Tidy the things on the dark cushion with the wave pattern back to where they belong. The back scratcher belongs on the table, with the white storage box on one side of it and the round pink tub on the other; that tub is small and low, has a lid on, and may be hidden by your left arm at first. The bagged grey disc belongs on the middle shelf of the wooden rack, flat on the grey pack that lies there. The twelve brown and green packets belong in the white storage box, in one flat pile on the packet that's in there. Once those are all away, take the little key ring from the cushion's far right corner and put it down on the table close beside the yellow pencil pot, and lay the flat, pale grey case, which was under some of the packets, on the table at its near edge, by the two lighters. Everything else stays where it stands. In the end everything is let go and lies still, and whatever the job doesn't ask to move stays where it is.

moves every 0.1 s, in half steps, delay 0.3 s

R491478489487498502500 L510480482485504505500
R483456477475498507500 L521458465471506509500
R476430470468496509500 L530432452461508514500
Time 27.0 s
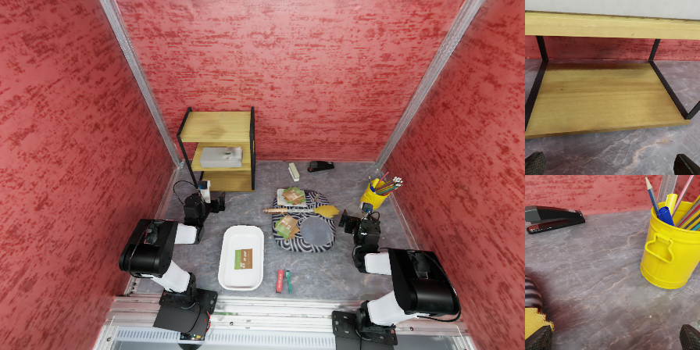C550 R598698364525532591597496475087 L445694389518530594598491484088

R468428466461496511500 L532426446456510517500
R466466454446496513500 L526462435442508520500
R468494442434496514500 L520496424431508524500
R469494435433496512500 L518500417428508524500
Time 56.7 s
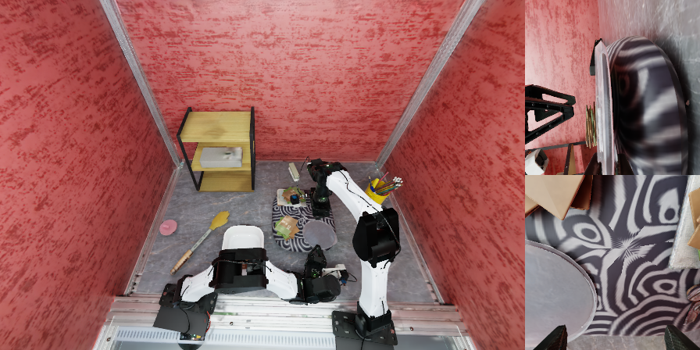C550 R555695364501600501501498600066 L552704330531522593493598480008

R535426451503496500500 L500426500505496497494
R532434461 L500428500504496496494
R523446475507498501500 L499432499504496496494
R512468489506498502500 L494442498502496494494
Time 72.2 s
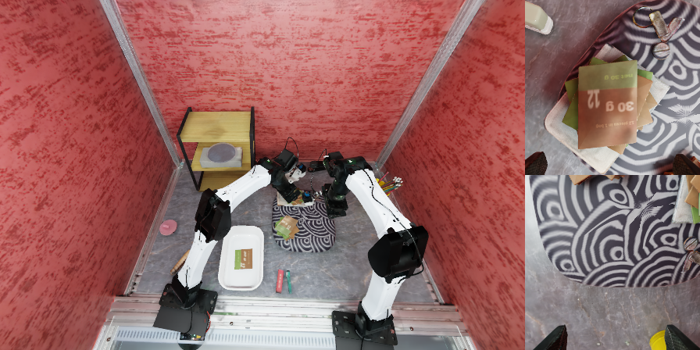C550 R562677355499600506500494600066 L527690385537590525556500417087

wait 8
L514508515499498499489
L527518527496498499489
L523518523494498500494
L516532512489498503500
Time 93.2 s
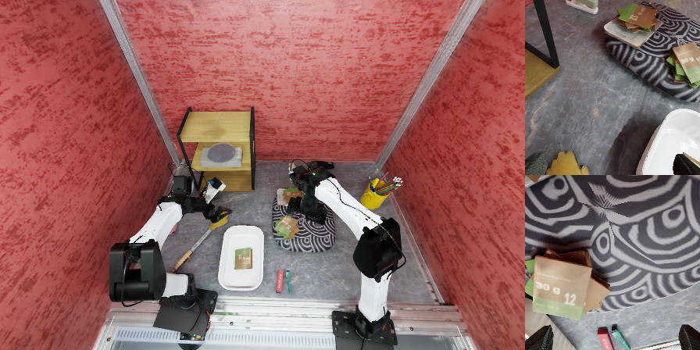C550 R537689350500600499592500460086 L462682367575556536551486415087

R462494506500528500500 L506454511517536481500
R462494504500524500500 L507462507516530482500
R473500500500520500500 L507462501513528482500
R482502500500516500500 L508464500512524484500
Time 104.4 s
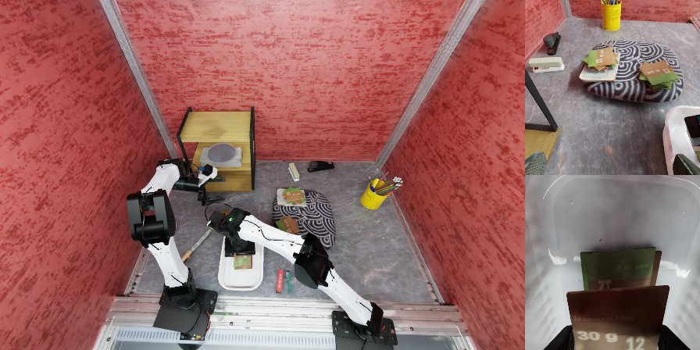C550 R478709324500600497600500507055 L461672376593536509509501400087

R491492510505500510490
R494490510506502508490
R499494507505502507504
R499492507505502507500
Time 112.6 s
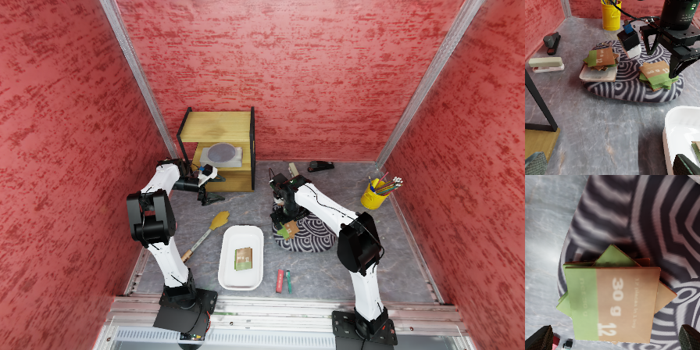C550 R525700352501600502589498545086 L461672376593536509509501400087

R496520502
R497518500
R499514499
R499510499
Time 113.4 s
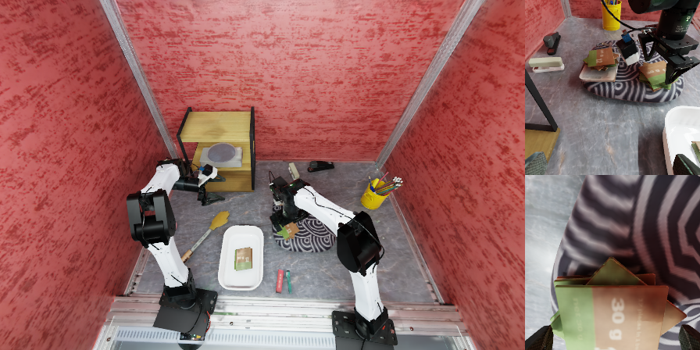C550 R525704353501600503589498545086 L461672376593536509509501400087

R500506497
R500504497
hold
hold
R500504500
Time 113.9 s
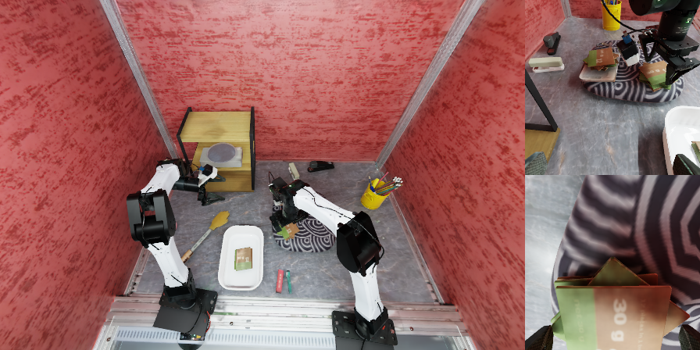C550 R524704352501600503590497544086 L461672376593536509509501400087

R500506500
R500506500499500499471
R500506500499500499471
R501506499499500499484
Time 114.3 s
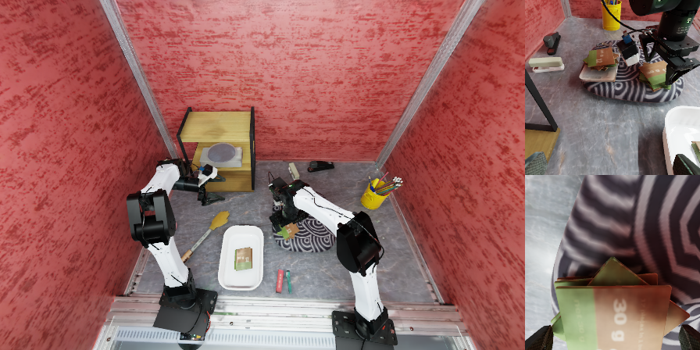C550 R524704352502600503590497544086 L461672376593536509509501400087

R501506499499500499492
R501506499499500499492
R501506499499500499492
R500506500
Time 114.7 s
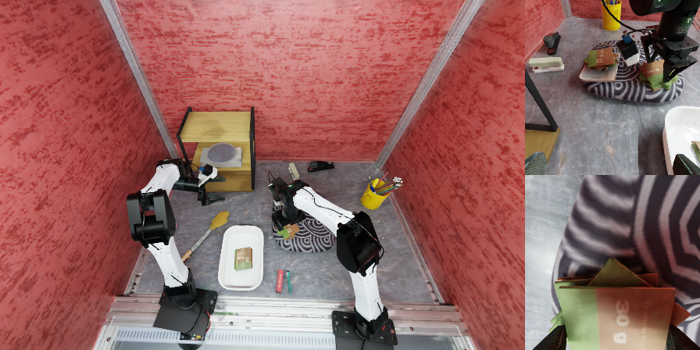C550 R524704352502600503590497544067 L461672376593536509509501400087

R500506500
R500506500
R500506500
R500506500
R500504500
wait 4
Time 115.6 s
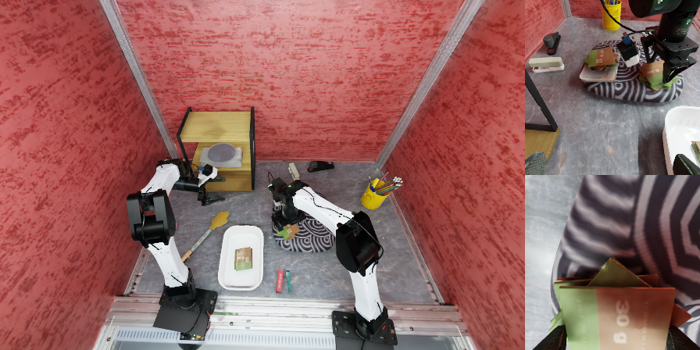C550 R524705352502600503590497544067 L461672376593536509509501400087

hold
R494472498
R490446494
R463444478500508503490
R444456461499514504490
R451478453496514502490
R446490449493518502490
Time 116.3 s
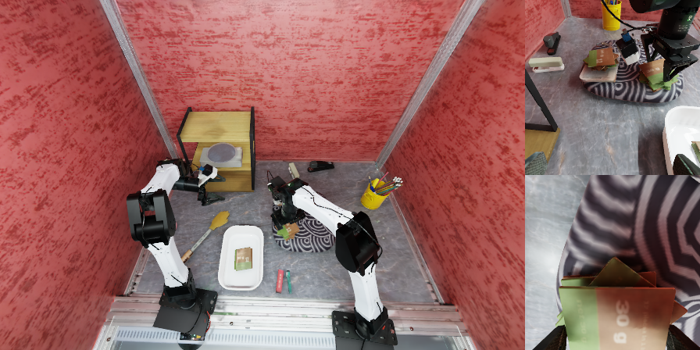C550 R523702353502600504590497543067 L461672376593536509509501400087

R442494454495522503490
R441494458495522506490
R432494453495524506490
R429492450495524506490
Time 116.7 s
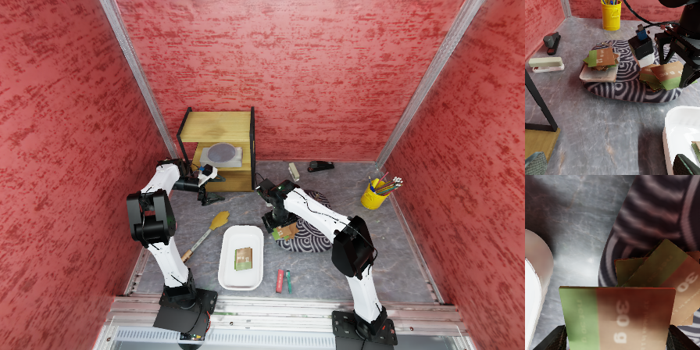C550 R514698346501600503592497539066 L461672376593536509509501400087

R434492454495524506490
R433492451495524506490
R433492451495526506490
R438492455495524506490
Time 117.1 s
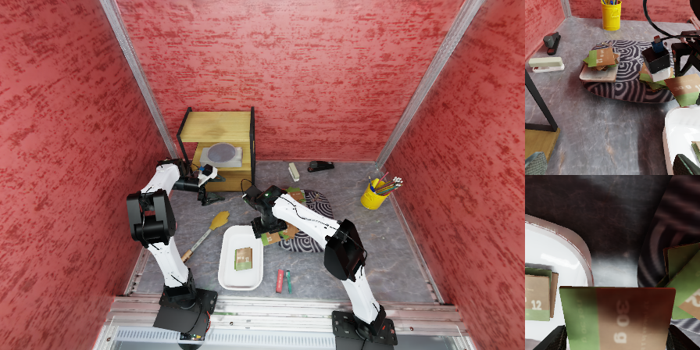C550 R503698340500600503595499531066 L461672376593536509509501400087

R435494453493526505490
R433494449493526505490
R442494454493524505490
R452512457493520502490
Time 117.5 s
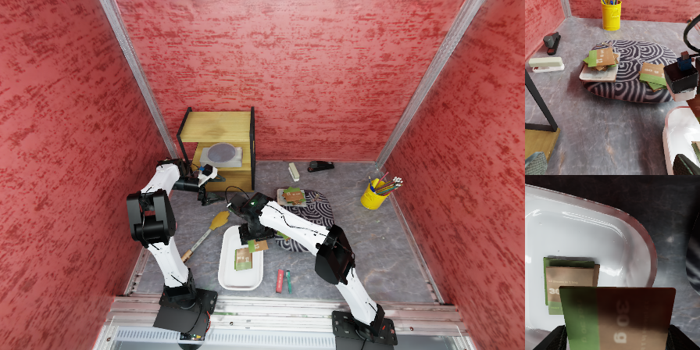C550 R491698333498600502598501522066 L461672376593536509509501400087

R464528465493518499490
R479548479494514498490
R489556488494510498490
R496554496496506499490
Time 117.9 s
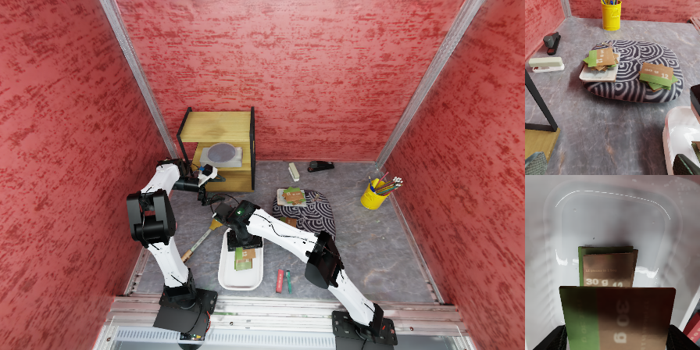C550 R481699326497600501599503513066 L461672376593536509509501400087

R494536500
R494532500
R494528500
R497528497496502502490
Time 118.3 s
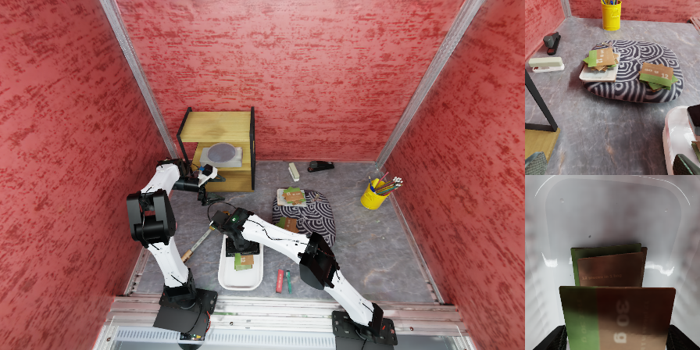C550 R480708324500600499600500508066 L461672376593536509509501400087

R496524499
R496522499
R500524497
R503524497
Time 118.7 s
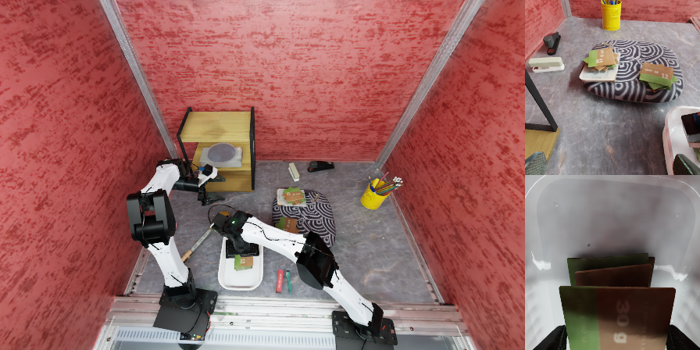C550 R480712325500600499600500508066 L461672376593536509509501400087

R501524499496500499490
R500516497
R499510499
hold
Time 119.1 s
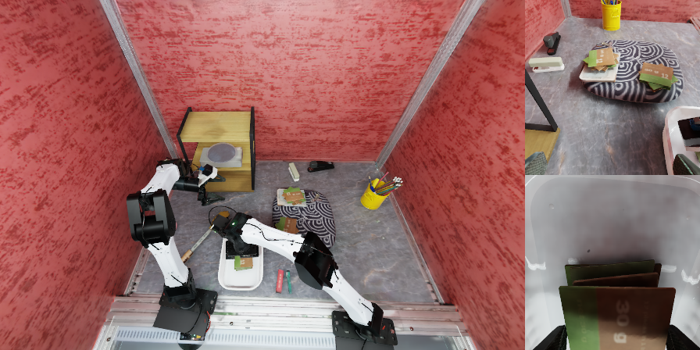C550 R479715325500600498600500507066 L461672376593536509509501400087

hold
hold
hold
hold
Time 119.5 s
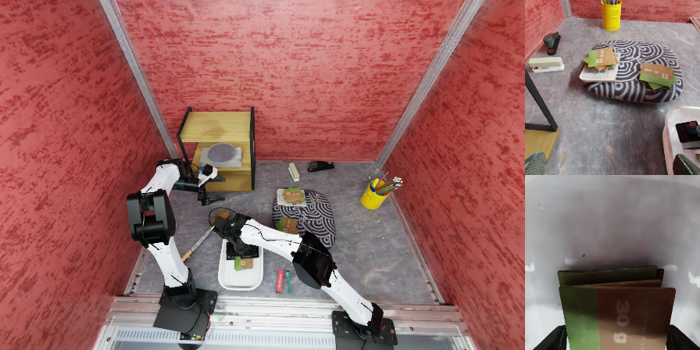C550 R480717324501600498600499507066 L461672376593536509509501400087

hold
hold
hold
hold
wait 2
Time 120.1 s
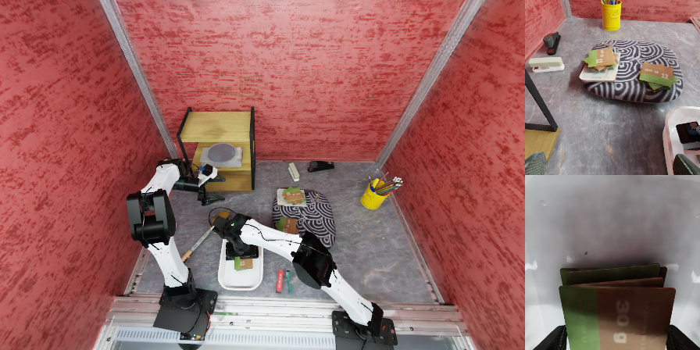C550 R479717324500600497600500507066 L461672376593536509509501400087

R501500501500500500514
R501500501500500500514
R501500501500500500511
hold
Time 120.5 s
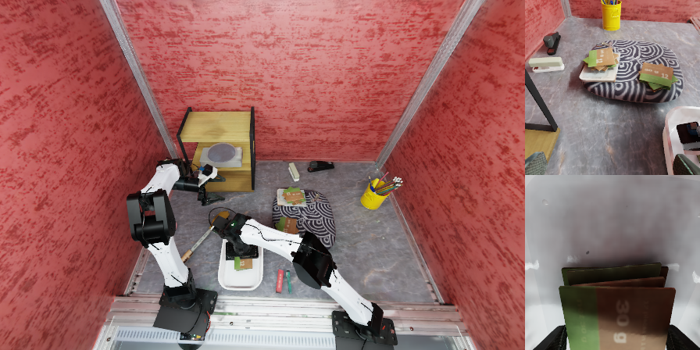C550 R479717324500600496600501507067 L461672376593536509509501400087

hold
hold
R501474499501500501500
R501446499503500503500
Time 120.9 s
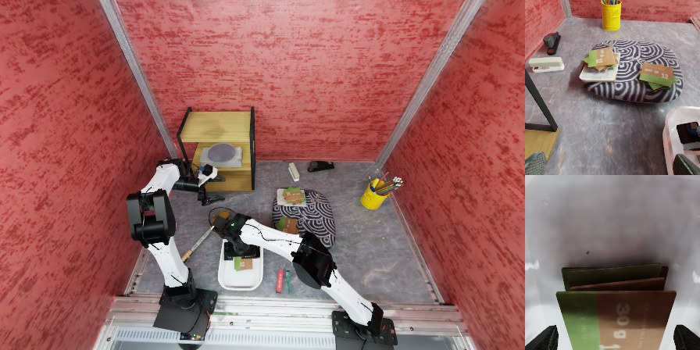C550 R479717324500600496600501507079 L461672376593536509509501400087

R501422499
R503404500503500505500
R514402502504502504508
R530410503501502501508
R556424515503506500505
R574432534503510500500
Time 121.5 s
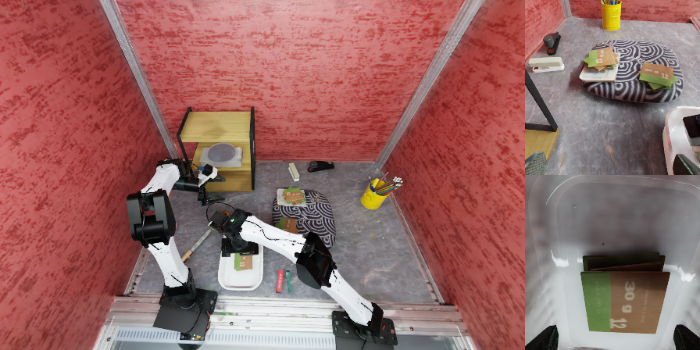C550 R477708325497600498600503507081 L461672376593536509509501400087

R566446532504510501500
R569458537504510501500
R570472536503508500500
R563476532503506500500
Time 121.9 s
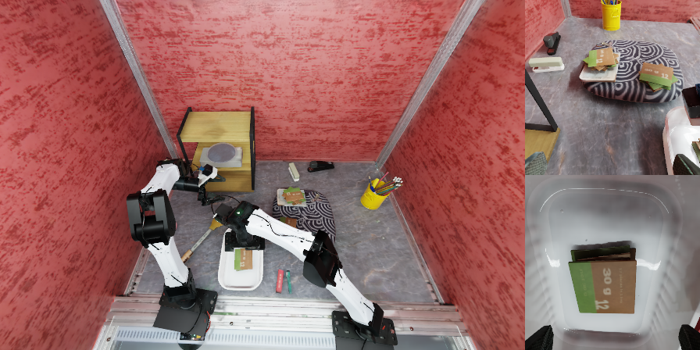C550 R484701328497600498600503503086 L461672376593536509509501400087

R563472540506508502500
R568468544506510502500
R560468538506508502500
R563468540506508502500
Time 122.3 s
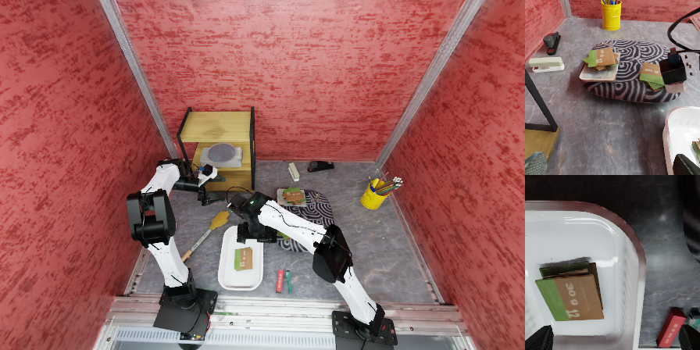C550 R494699333499600497600501497086 L461672376593536509509501400087

R569470540507508501500
R563472532506506500500
R563472535507508501500
R559472533507506501500
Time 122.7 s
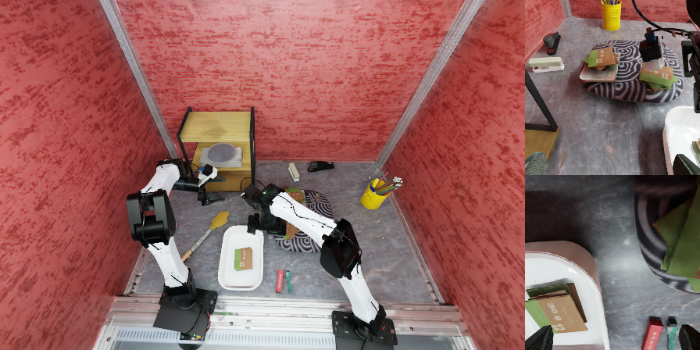C550 R504698340499600497600501491086 L461672376593536509509501400087

R555474528506506500500
R550474525506504500500
R542478519506502500500
R535480512506500500500
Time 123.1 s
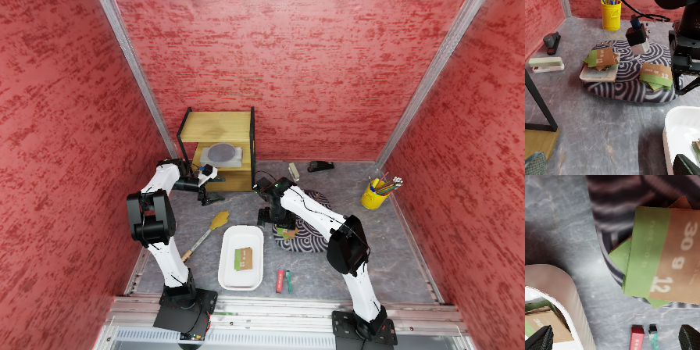C550 R513697346499600497599501485086 L461672376593536509509501400087

R530480508507500498500
R527480508507502498500
R526480510507502498500
R526482510506502500500
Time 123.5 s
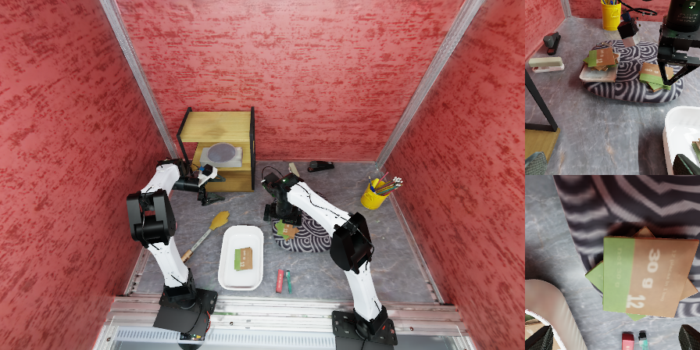C550 R518697350499600497598500482086 L461672376593536509509501400087

R528482511506502500500
R525484509506502500500
R519482503506500500500
R511482499506498500500
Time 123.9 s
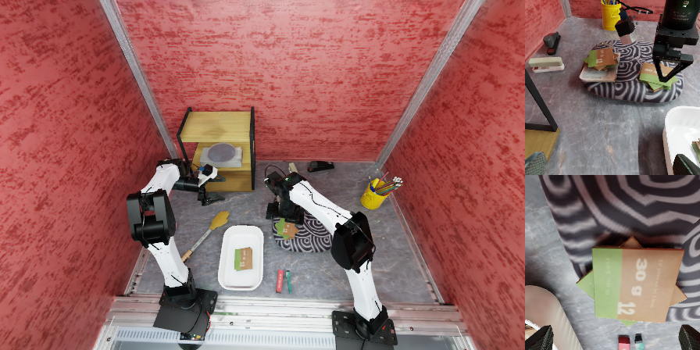C550 R520697351499600497598500481086 L461672376593536509509501400087

R510480498507498501500
R510480498507498501500
R510478498507500501500
R507478501507500501500
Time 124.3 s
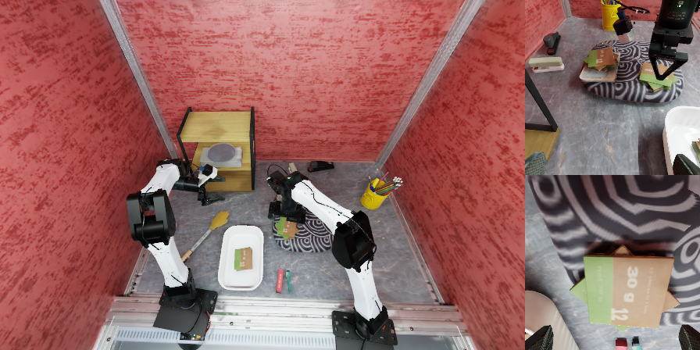C550 R522698352499600497598500480086 L461672376593536509509501400087

R506486502
R504498501
R503506500
R503506500
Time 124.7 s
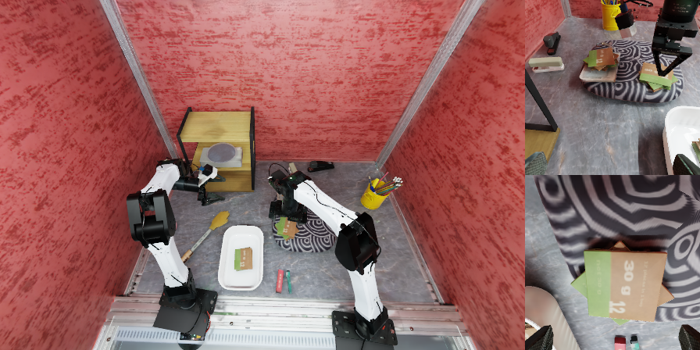C550 R523695352498600500598502481086 L461672376593536509509501400087

R500506500
R500506500
R500504500
R500504500
R500504500
R500504500
R500504500
R500504500
R500504500
R500504500
R500504500
R499504499
R499504499
R499504499
hold
R501522501501502496500
R504536504502506491500
R506544505504506490500
R503530508507506493500
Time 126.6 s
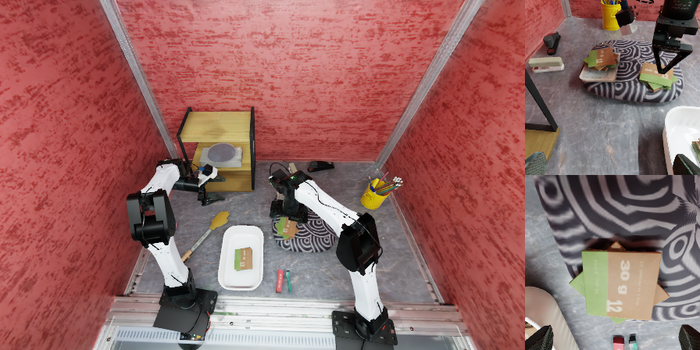C550 R523695352499600500598501480086 L461672376593536509509501400087

R500524508507506495500
R495518509507504498500
R495518506506504500500
R493518505
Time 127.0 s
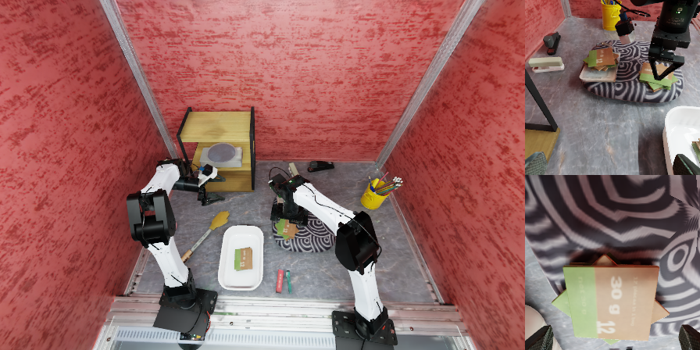C550 R525701352503600500598497479086 L461672376593536509509501400087

R495518503
R495518503
R495518503
R495512503
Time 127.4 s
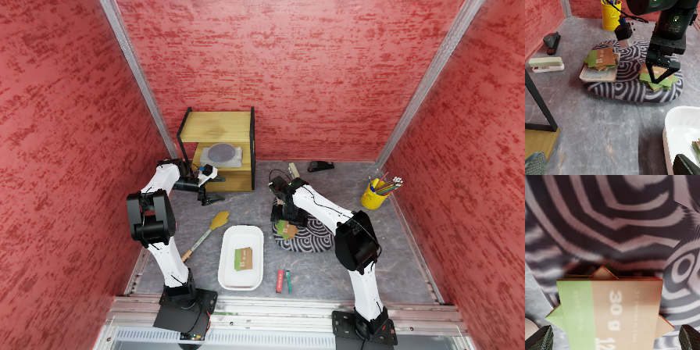C550 R525704353504600501598497478086 L461672376593536509509501400087

R495506503
R494504500
R496502499
R496502499
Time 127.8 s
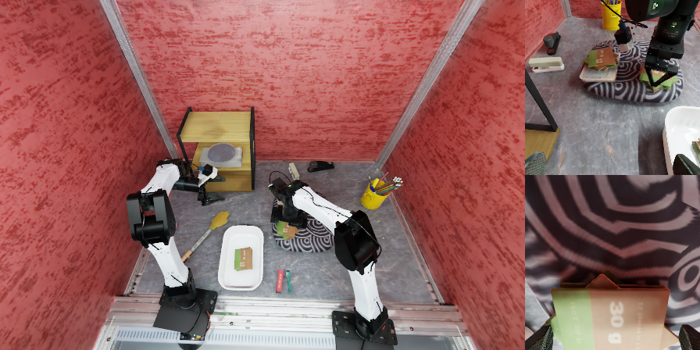C550 R525706353503600502598497478086 L461672376593536509509501400087

hold
hold
hold
hold
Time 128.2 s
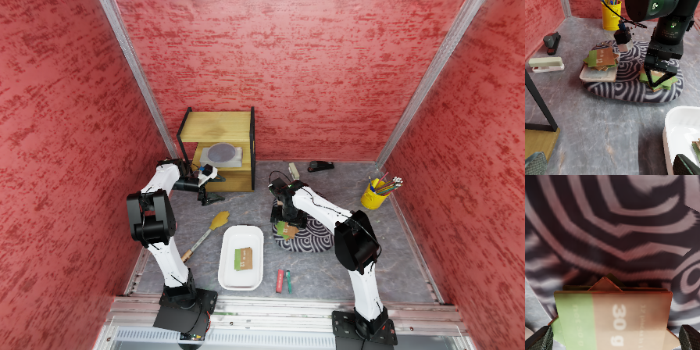C550 R525706354503600502597497478086 L461672376593536509509501400087

hold
hold
hold
R500500500500500500471
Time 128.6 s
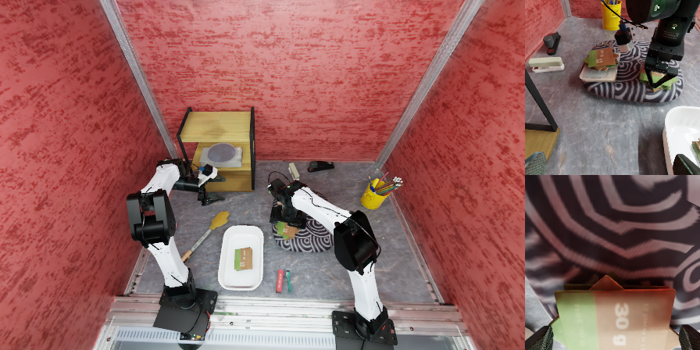C550 R525707353504600503597497477086 L461672376593536509509501400087

R500500500500500500471
R500500500500500500484
R500500500500500500491
R500500500500500500492
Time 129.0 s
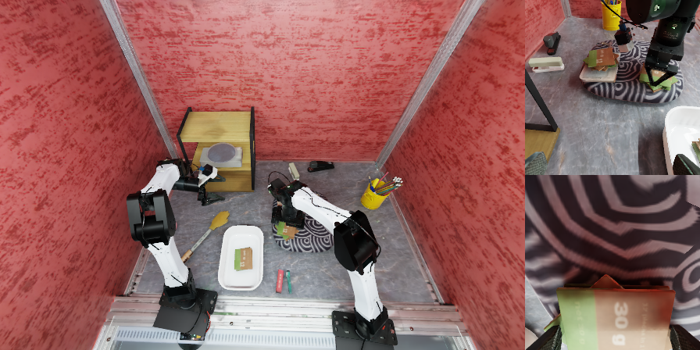C550 R525707353504600503597497477070 L461672376593536509509501400087

R500500500500500500492
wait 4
R497470497
R494442495
R469436481499494501490
R448442465500490503490
R457468461497490500490
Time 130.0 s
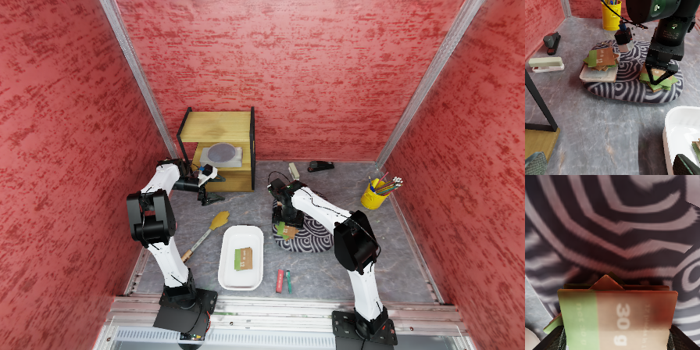C550 R524706353504600502597497477067 L461672376593536509509501400087

R452484455494490500490
R447488458496492502490
R443490462499492504490
R432490456498488506490
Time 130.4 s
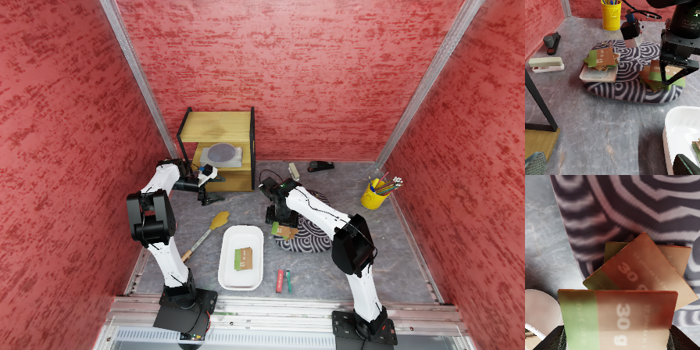C550 R517699349503600504598498483066 L461672376593536509509501400087

R428490452498488506490
R430488459498490506490
R429490456496490507490
R429490453496490507490
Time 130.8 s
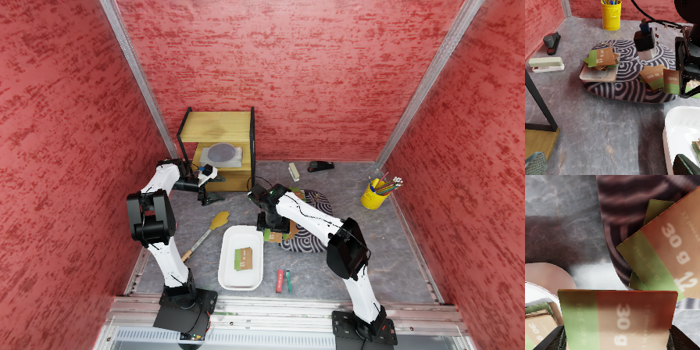C550 R508699342503600503599498489066 L461672376593536509509501400087

R434490454495490506490
R431490452495488506490
R429490450495488506490
R438490453495490506490
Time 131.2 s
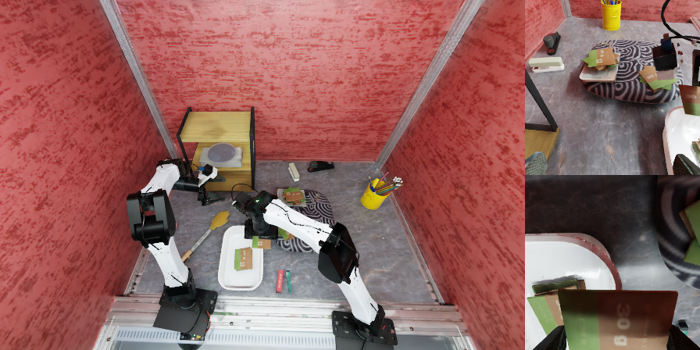C550 R496699336501600504600499497066 L461672376593536509509501400087

R445506456495490503490
R452520460493492502490
R469542475494496500490
R484552485494498500490
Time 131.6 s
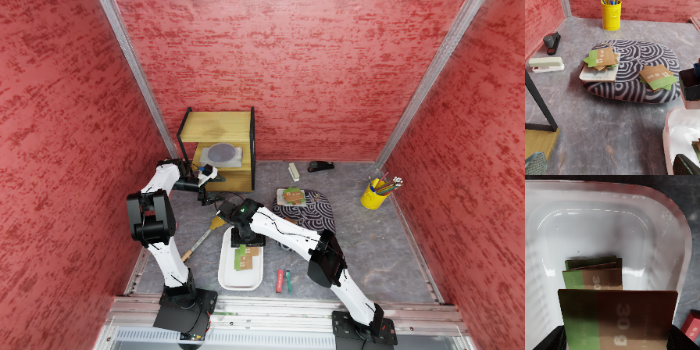C550 R484699329498600504600502505066 L461672376593536509509501400087

R493550493
R492532500
R489524503498502506490
R487520502498502506490
